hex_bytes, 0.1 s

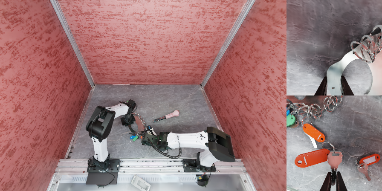R 78 825 259, -11 93 36, 90 -6 42, 8. L -104 869 406, 3 100 -4, 92 -1 39, 20. Camera 883, 1 77 63, 100 -1 0

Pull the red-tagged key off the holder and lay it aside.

8077FC7F780D7FC805FFF8008008008047F77FFFFF
